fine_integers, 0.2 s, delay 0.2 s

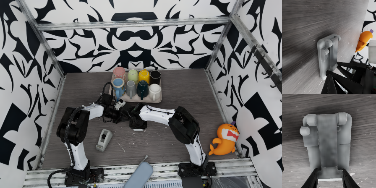R 265 5 25, 15 -1 -99, -8 -100 0, 40. L 307 60 47, -6 -83 -55, -4 -55 83, 0. Camera -161 16 983, 57 -3 -82, -6 -100 0
26467,490,2492,31245,-1320,2397,4039,30669,6007,4748,21541,-818,-437,0

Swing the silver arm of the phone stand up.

26377,355,2457,31193,-1299,2343,2988,30598,6138,4687,21577,-773,-502,0
